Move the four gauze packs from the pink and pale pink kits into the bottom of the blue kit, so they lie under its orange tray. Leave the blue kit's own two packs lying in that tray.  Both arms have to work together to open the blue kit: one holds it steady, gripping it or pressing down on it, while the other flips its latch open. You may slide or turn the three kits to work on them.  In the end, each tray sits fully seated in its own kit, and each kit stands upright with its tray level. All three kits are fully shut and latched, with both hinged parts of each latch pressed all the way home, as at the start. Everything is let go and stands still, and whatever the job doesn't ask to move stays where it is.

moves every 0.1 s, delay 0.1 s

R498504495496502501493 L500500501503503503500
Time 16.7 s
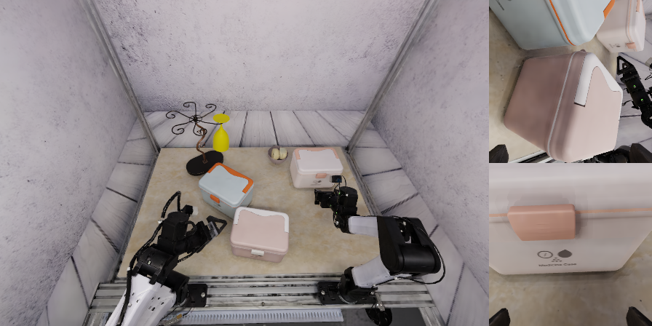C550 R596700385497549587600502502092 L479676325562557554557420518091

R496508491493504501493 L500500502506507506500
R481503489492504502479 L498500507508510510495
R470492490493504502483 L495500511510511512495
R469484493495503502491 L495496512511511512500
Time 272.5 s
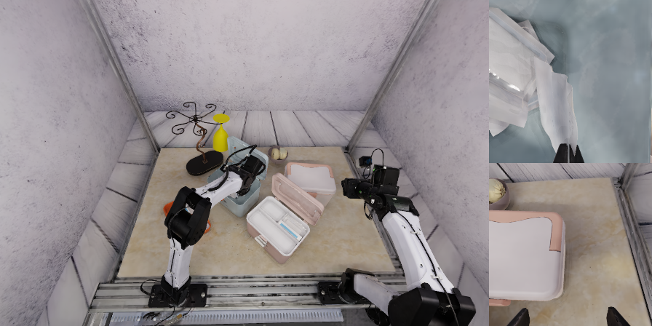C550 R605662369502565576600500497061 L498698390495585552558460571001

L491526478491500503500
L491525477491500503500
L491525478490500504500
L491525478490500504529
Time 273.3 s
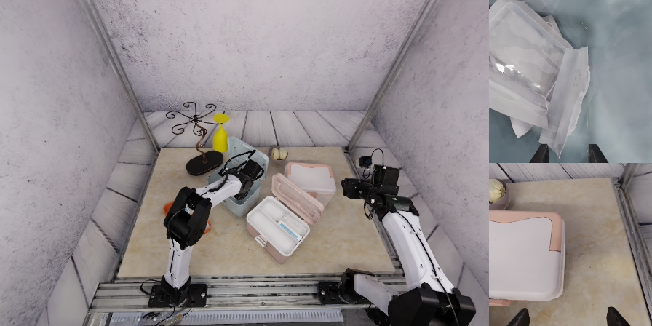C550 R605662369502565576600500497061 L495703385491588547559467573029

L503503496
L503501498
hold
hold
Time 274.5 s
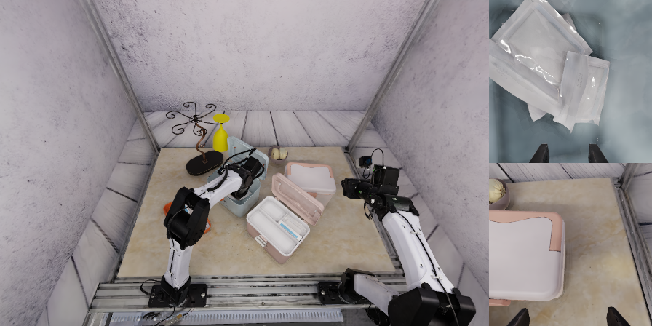C550 R605662369502565576600500497061 L495695382489591539559474576029

L500415495504499496500
L511430487504499492506
L521449477504500488506
L522469473502500489500
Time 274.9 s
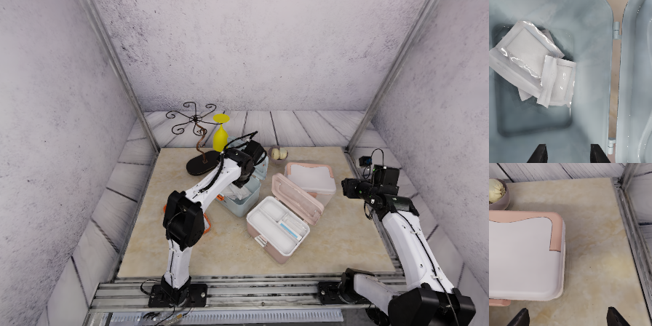C550 R605662369502565576600500497061 L498676381494590543557467576034

L525479470501501488506
L525486469501501488506
L528489466501501486500
L522485477503500488500
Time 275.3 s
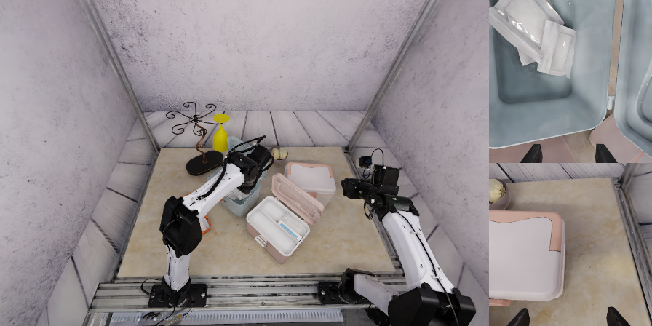C550 R605662369502565576600500497061 L506676371502591541556465575040

L524484479503500487506
L525485477503500486506
L527488470502501486500
L522486477503501488500
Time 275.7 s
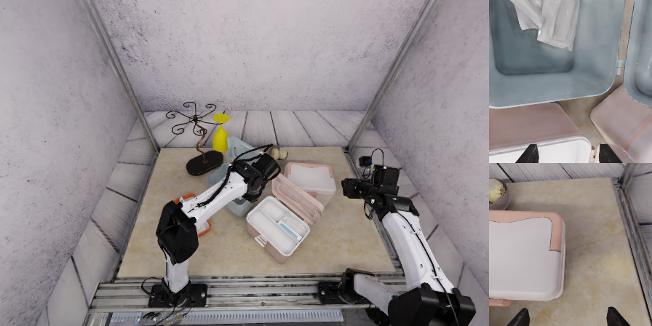C550 R605662369502565576600500497061 L514677362510591539554462575045

L524485478502501488500
L525486476501501489500
L527490470500502490500
L522488476500502491500
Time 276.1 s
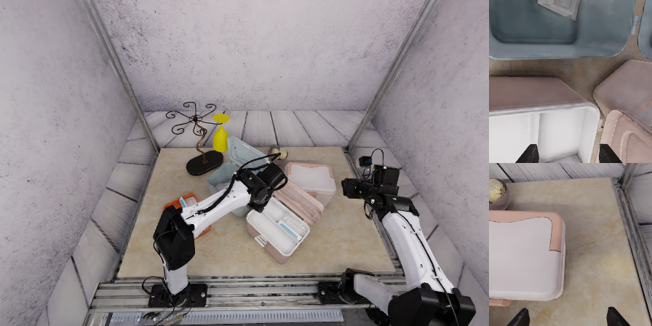C550 R605662369502565576600500497061 L521678354517591537553460575045

L522487476499503494505
L523487475498504496505
L527489470496505498500
L522490477497504498500
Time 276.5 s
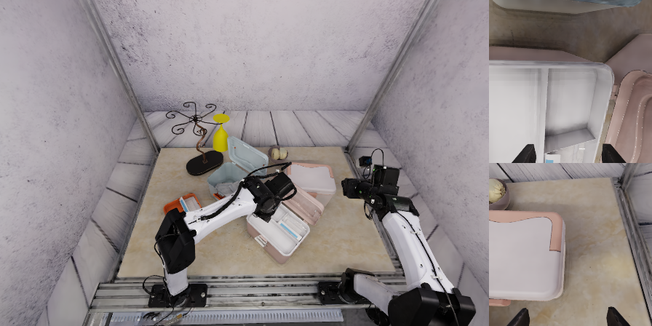C550 R605662369502565576600500497061 L529677345521592534556461573049

L521496478495504501500
L519498479494504503500
L521496479494505504500
L519496478495506504500
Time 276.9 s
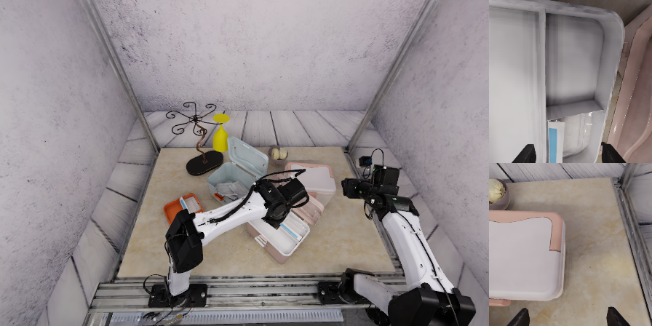C550 R605662369502565576600500497061 L537678339520594527561466572049

L512496482495504503500
L508495486496503502500
L508495489497502501500
L508494491498502501500
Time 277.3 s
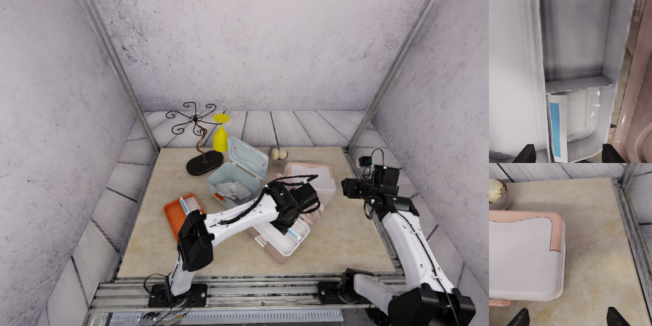C550 R605662369502565576600500497061 L542679334519596522565471571049

L509494492
L508494493499502500500
L507494493499502500500
L508494493499502500500
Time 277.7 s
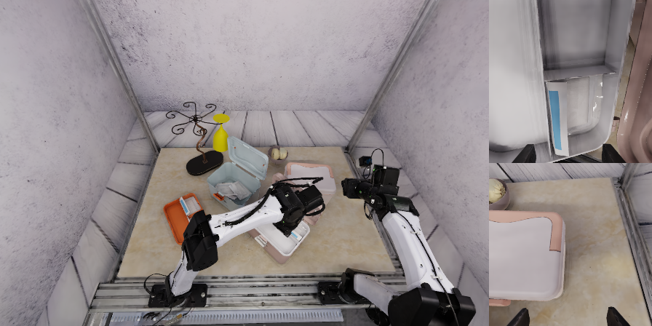C550 R605662369502565576600500497061 L544679332518596521566473570049

L506494495
L504495497
L502494498
L502494499
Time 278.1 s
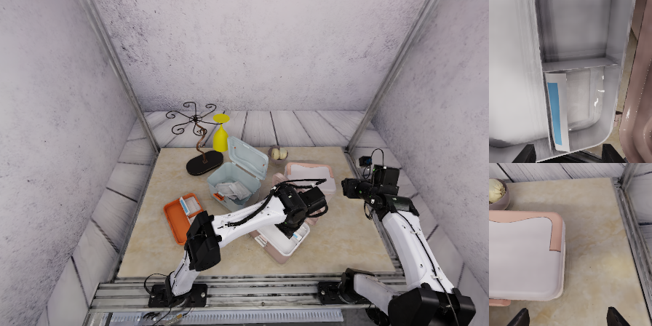C550 R605662369502565576600500497061 L545679331517596520567474569049

L502494499
L502494499
L502495499
L501496499
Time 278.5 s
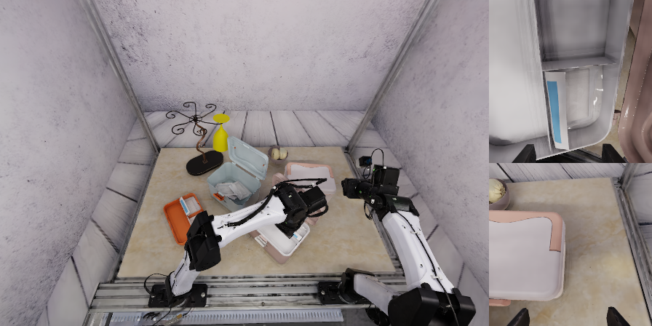C550 R605662369502565576600500497061 L545678331518596520567473569049

hold
hold
hold
hold
